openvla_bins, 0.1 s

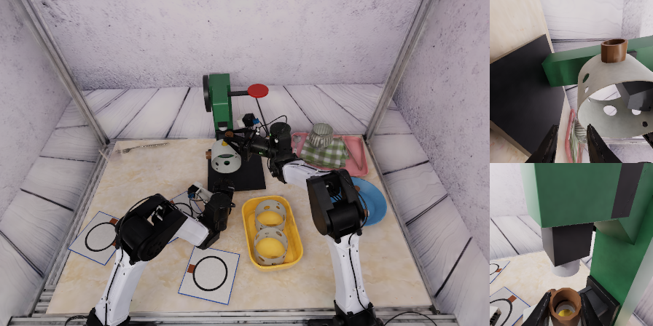R -50 -87 923, -91 -30 28, 41 -70 58, 27. L -70 61 987, 8 -69 72, 17 -71 -69, 28. Camera 875, -2 -65 -76

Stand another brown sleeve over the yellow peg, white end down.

125 127 128 128 128 128 30 129 129 128 128 128 128 79
